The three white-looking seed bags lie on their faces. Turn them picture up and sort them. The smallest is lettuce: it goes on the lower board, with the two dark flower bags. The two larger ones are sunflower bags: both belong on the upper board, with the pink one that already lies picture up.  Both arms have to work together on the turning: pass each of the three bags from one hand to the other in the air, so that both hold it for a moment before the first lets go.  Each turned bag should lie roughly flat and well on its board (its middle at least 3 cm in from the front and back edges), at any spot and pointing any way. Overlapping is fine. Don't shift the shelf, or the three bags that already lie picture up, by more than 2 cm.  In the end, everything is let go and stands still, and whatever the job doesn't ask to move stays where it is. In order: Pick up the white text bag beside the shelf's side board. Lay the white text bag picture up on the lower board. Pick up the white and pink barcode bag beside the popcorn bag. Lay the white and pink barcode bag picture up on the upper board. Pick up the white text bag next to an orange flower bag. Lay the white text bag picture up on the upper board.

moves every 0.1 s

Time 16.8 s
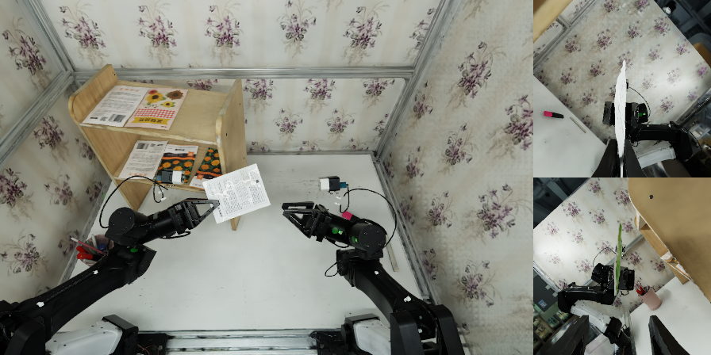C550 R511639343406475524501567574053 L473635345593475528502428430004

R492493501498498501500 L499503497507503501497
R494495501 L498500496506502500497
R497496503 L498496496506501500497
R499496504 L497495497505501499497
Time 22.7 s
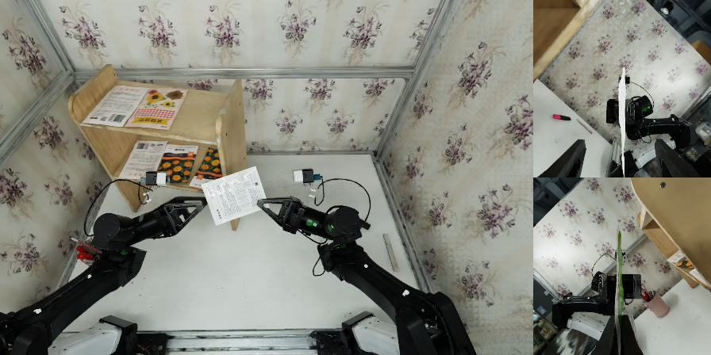C550 R496635345406475524500569572003 L463634344592473530505433426062

R496501503505503499498 L475491482494498501500
R491502507509507498498 L475493488487495502500
R488502509512510497498 L471492491484492502500
R486504515515514495498 L470485493482490501500
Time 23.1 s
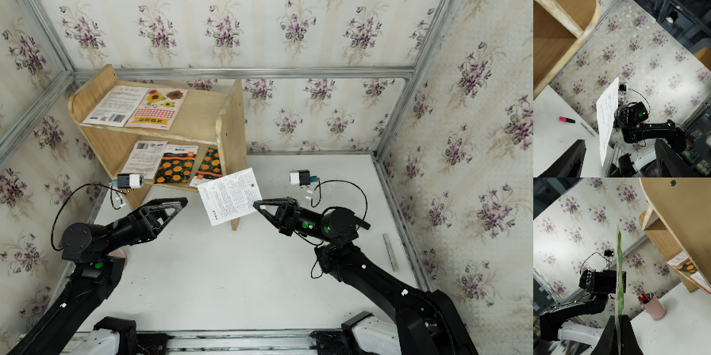C550 R494635344406475523502564577003 L455628339589475537511431428062

R486504520516517494498 L471483498480489500500
R489503520514516495498 L477491502480491499500
R488500521516517494498 L476495508479490498506
R487498522518519493498 L474496513478488497506
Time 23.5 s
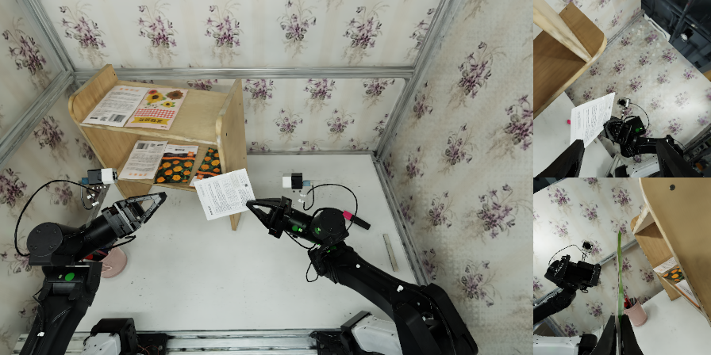C550 R489638347408476531515552584003 L445619339582479554521424439066

R483497522520521491498 L468495522477484496505
R483498523521522490498 L467495525478483495500
R484499524521523489498 L467499531479482493500
R485500525521523488498 L466504535478481492500
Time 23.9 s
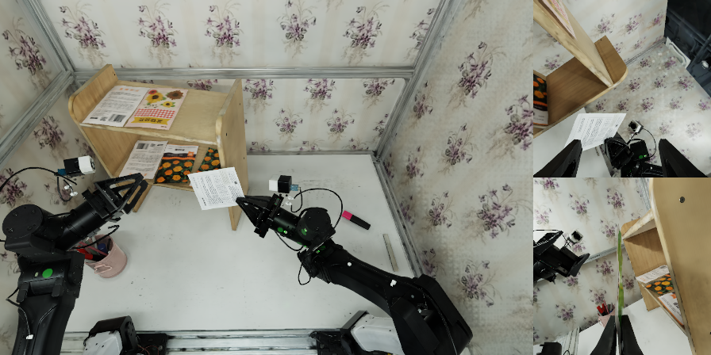C550 R483638350412477541533534588003 L435614346569487571528414457069

R485500525521523487498 L465502535480480491500
R485499524521523487498 L463497532482479491500
R485499524520523486498 L463493527484478491505
R484499523520523485498 L463490524485478490505
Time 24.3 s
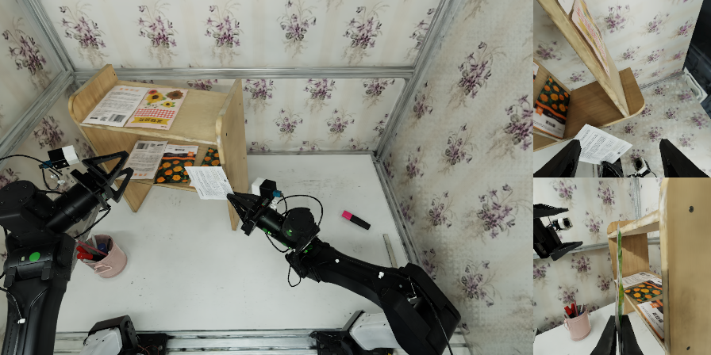C550 R477640355417479552551512585003 L425611356552496585528407478072

R484499523519522484498 L462489521485477489505
R484500522519522484498 L461489519486477488500
R484501522518522483498 L460489518486477487500
R483502522518522482498 L461490517487477486500
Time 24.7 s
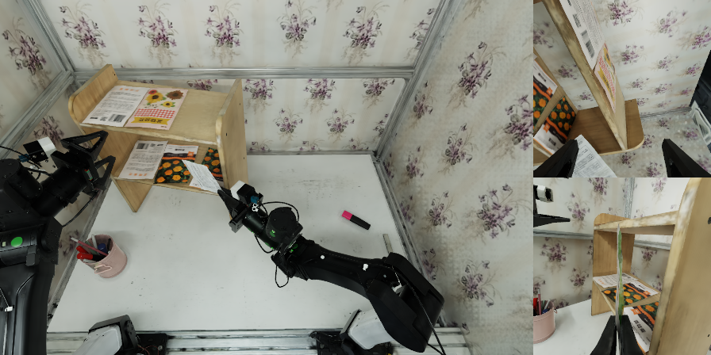C550 R470641359424481562565490576003 L414605363532503595522403495075

R483502522517522482498 L461489516488477486500
R483502522517521481498 L461490515488476485500
R483503521516521481498 L460488513490476485505
R483503520515521480498 L460487513491476485505
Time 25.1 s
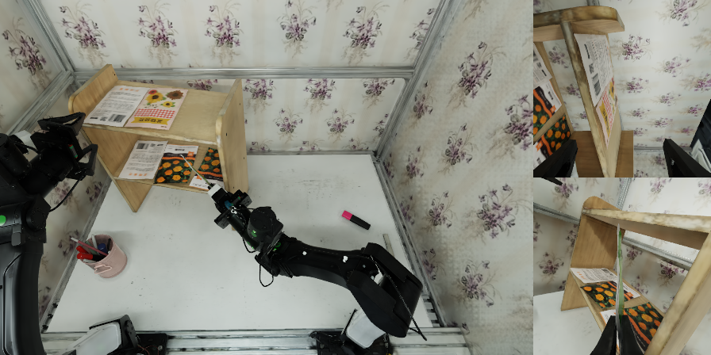C550 R465643363431483570572470563003 L404600368513509599512401508077

R483504519514521480498 L471495509493482488500
R484505519514521479498 L482502505495489491500
R485506518513521478498 L491507500496494494500
R486507518512521478498 L496504500498497496500
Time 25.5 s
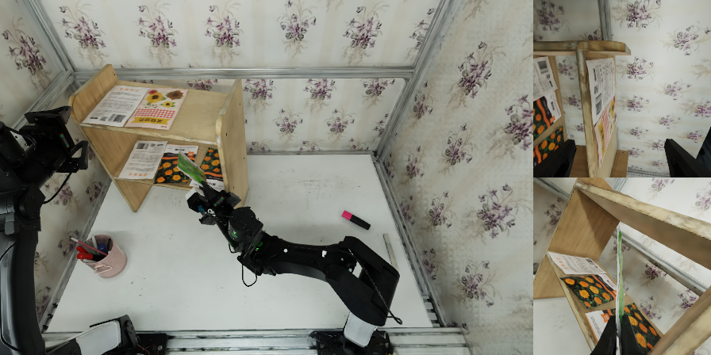C550 R458645367442485580573446543003 L397599370499515599502401515080

R487507516511520477498 L498501500
R487508515510520477498
R489509514509520477498
R489510513508520477498
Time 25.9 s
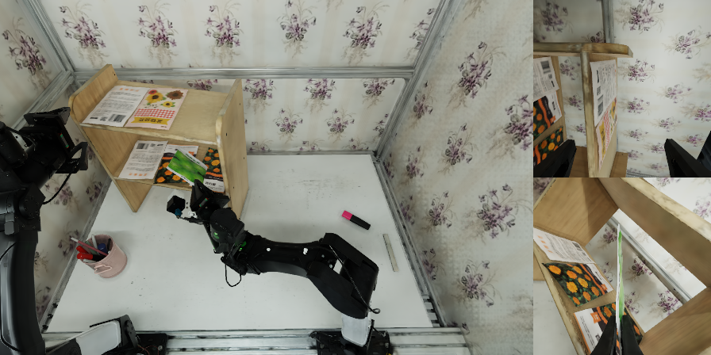C550 R453646370452487587567431527003 L397599370498516599500401516080

R491511512507520476498
R492511511507520476498
R494512510506520475498
R495512510505521475498
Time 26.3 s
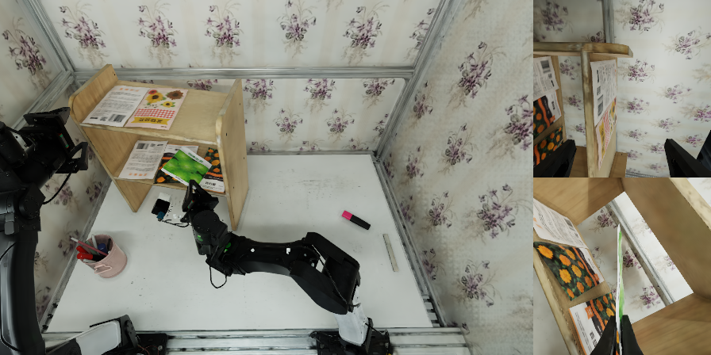C550 R450649372464489593554417511003 L397599370498516599499401516080

R496513509504521475498
R496513508503520475498
R498515508502520475498
R498516508501520474498
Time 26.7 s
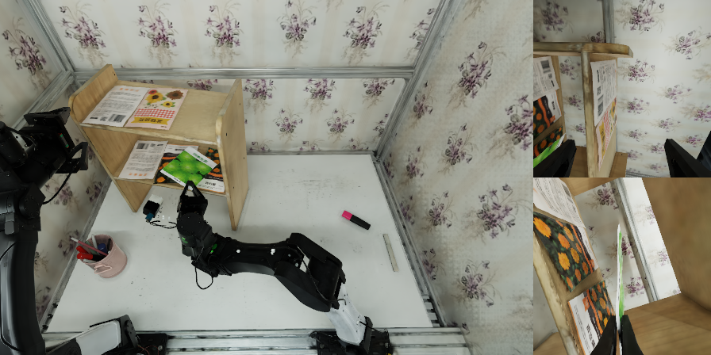C550 R448652374479491597536407499003 L397599370498516599499401516080

R499517508500520474498
R499518507499519475498
R500515506499515480498
R501514506499511485498
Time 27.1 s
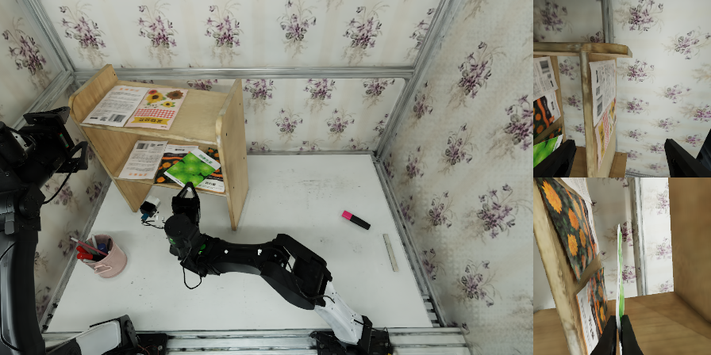C550 R447656376495494600513401495003 L397599370498516599499401516080

R501513506499509488498
R500512506499507491498
R499512507499506492498
R499512507499506493498
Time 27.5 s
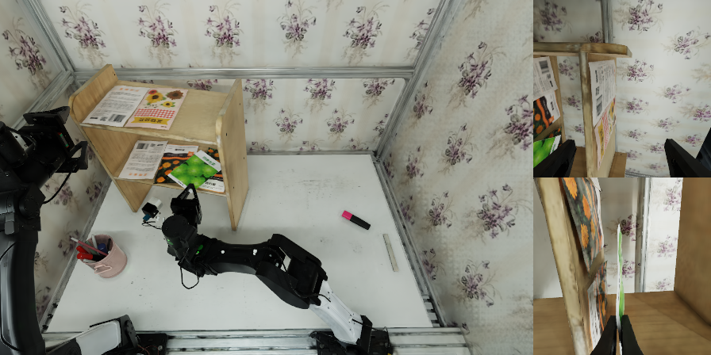C550 R448659376500495600505400495003 L397599370498515599499401515080

R498511508499506493498
R499509508499505495498
R499507506499503496498
R500505505499502497498
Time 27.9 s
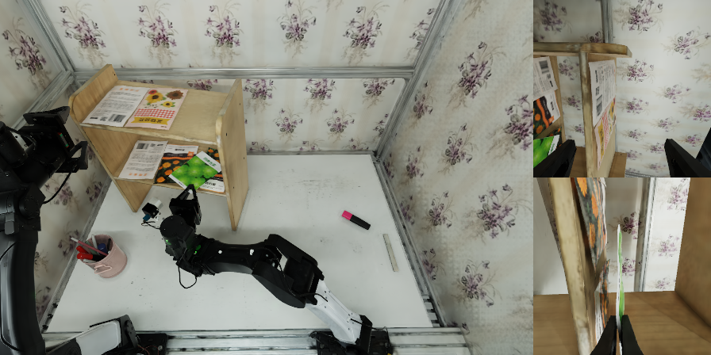C550 R447661377502495600502400495003 L397599370498515599499401515080

R499504504499502497498
R499504504499502497498
R499504504500502497498
R498504503
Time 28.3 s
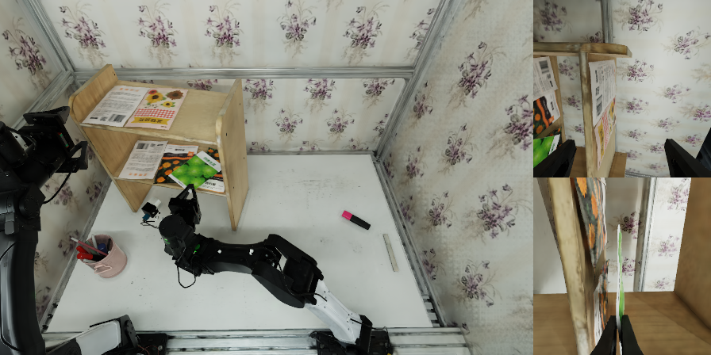C550 R447660377503495600501400495003 L397599370498515599499401515080

R499505502
R500503501
hold
R501497501
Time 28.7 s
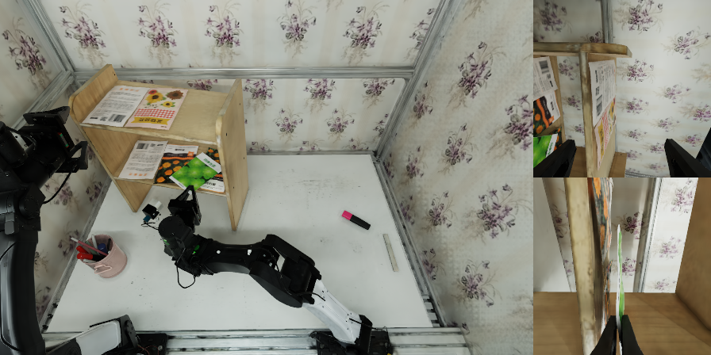C550 R447662378504496600497400496003 L397599370498515599499401515080

R500497501
R500498501
R500498501
hold
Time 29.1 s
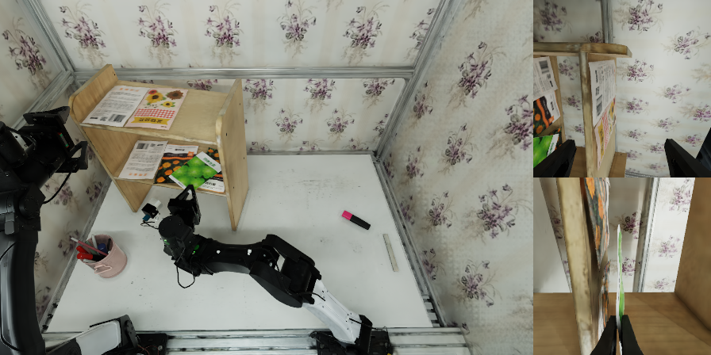C550 R447662378504495600499400495003 L397599370498515599499401515080

hold
hold
R500506500
R501511500
R501514500
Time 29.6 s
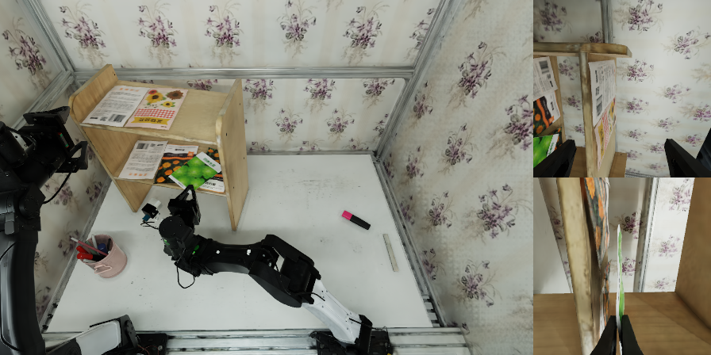C550 R446662378504495600500400495003 L397599370498515599500401515080

R501516500
R502513500499500499540
R503512499499500499540
R503510499499500498540
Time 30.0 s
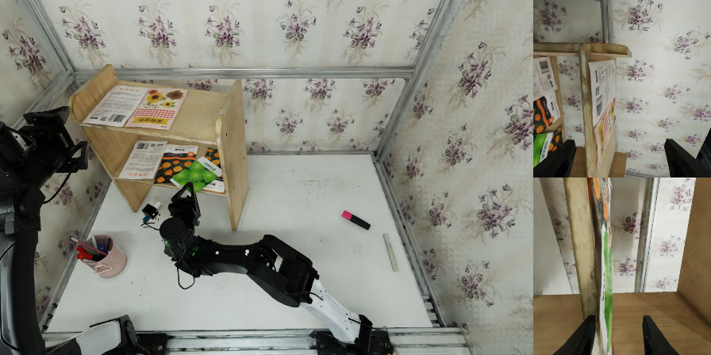C550 R446664378504494600501400494045 L397599370498515599500401515080

R503510499499500498539
R502509500499500498532
R502509499499500498513
R502508500
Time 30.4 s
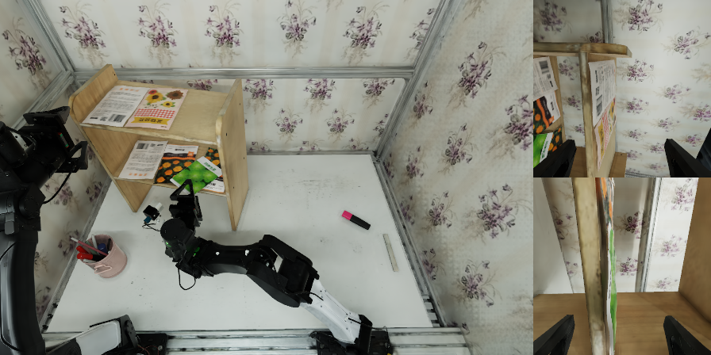C550 R447665378504495600499400495080 L397599370498515599500401515080

R501505500
hold
R500499494 L502513504
R500498488 L504526509
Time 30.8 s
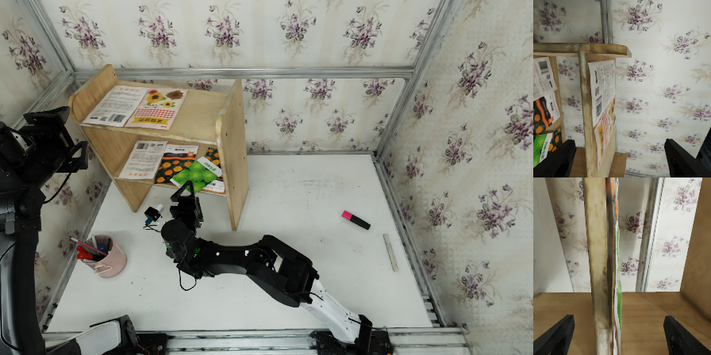C550 R447666378504495600498400495080 L397601371498515599500401515080

R499497478 L506537517
R499492470 L508537521
R497488457 L507523527503500501500
R497483449501499503500 L504513531505500501500
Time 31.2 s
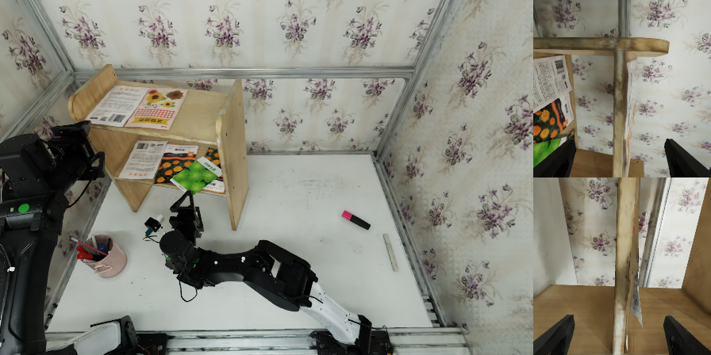C550 R447671372505496600495400497080 L398613376499519598500402519080

R500477458501499504500 L501504527505499500500
R507466465502496512500 L500505533503499500500
R514459470502493518500 L501506537
R519456478502490525500 L502506543
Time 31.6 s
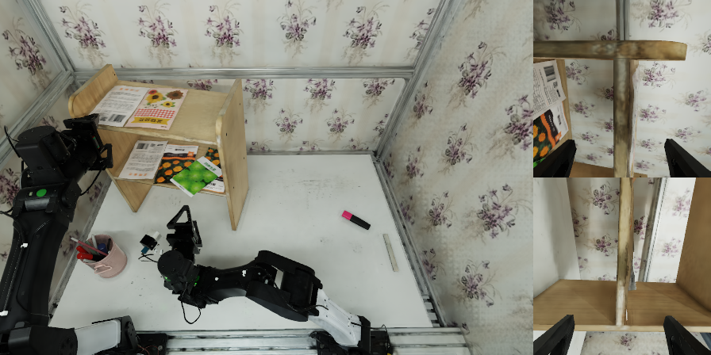C550 R447671360500497600496400497080 L398616387498517598501402517080

R517455485502488529500 L502503545
R513457490502485531500 L503499539504500499500
R510461493501483530500 L503498533505500499500
R510463495500482530496 L503498520504500499488
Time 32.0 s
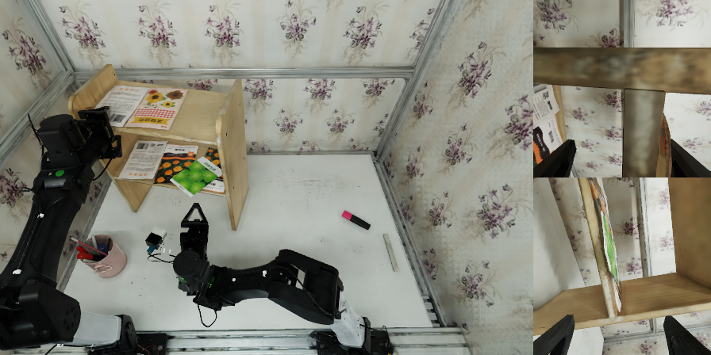C550 R454663356490495599522402498079 L398621401498519598501402519077

R510462497499482530500 L503498510504500499488
R512462500498482530500 L504500503503500499493
R512464500498482529500 L505504501503500499500
R511467499497481528500 L505511501
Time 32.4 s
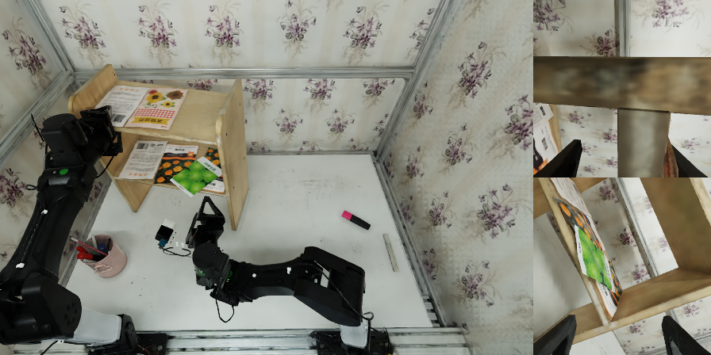C550 R459656357477493597546411504077 L397621403498515599501401515069

R510468498496481527500 L505515500
R510468497495480526495 L505515499
R511468496495480526495 L505520497
R511469494494480526500 L505520497497500498494
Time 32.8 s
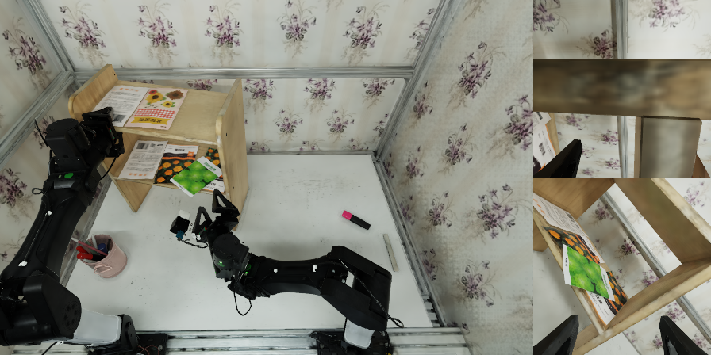C550 R464650358465490593564425516072 L397621404497510599502401511068

R511471493494480525500 L506520497495501498494
R510472493493480525500 L504521491494501497500
R511472492492480524500 L502522485493501497500
R511472492492480524500 L499522479493501497500
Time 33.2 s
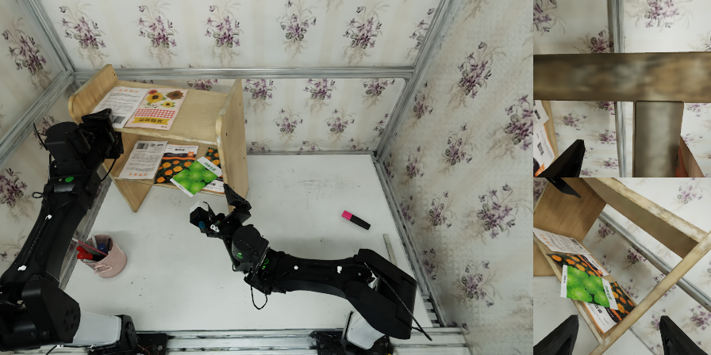C550 R468645359454487588575442531072 L397621402497508600502400508063

R512472490491480524500 L499522476492501497500
R512474490491479523495 L498522478492501497500
R512475489490479522495 L498522480492501497500
R512475488489479522500 L500522485492502497500
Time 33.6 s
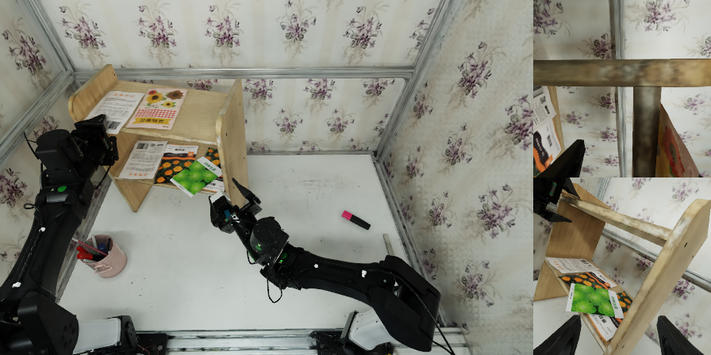C550 R473639359444483581580463548068 L396621396497509600502400509063

R512475487489479521500 L501522488493502497500
R512476487488478521500 L503521492493502498505
R513477487488478520500 L503521495493501498505
R513478486487478519500 L503506497494501498500
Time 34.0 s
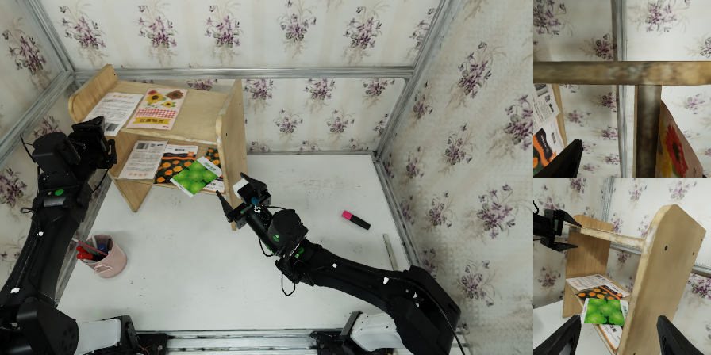C550 R479633358435479573576485563068 L395622394497509600502400509067

R512479485487478518500 L503489497496501498500
R507484485490482513500 L503488497496501498500
R508485485489482513495 L503485499500501498500
R509485485488481513495 L503491501502501498500
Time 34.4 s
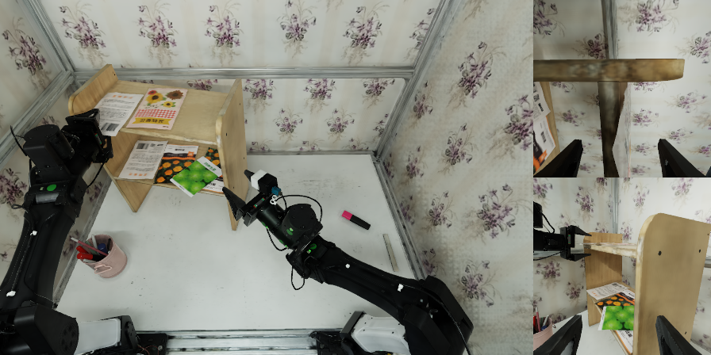C550 R482629357428476565567503574064 L396615393497508600502400508067

R514481486486480514500 L502498503504501498500
R516478485486479515500 L502497504508501498500
R515477483485478515500 L503498504507501498507
R514477482484477515500 L503502503504501497507
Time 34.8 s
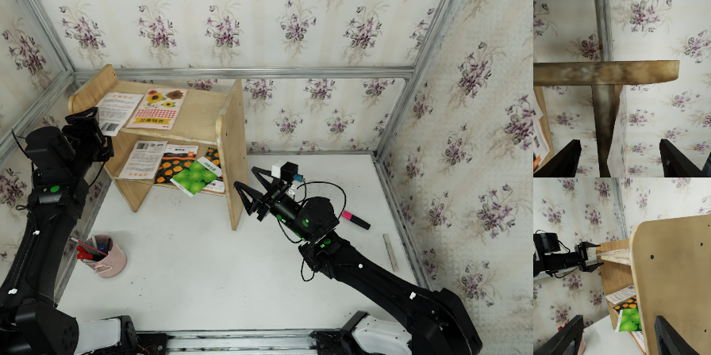C550 R488625357423474558553523582063 L395614394497503600502400503072

R513478481484478514494 L502500495502502498500
R511477481486480512494 L501502489501501498500
R509477481489482510500 L500504486
R505480483493486507500 L502502487
